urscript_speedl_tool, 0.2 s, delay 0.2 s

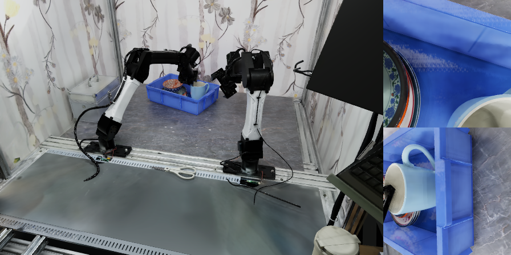R 137 565 1304, -32 65 69, 57 71 -40, 94. L -2 609 1458, 21 78 58, 96 -6 -26, 9. Camera 732, 0 52 85, 100 0 0

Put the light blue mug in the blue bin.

speedl(in_tool([0.000, 0.000, 0.000, 0.00, 0.00, 0.00]), a=5) # right
rq_move(0) # right
speedl(in_tool([-0.002, 0.001, 0.004, -0.01, 0.00, -0.01]), a=5) # left
rq_move(255) # left
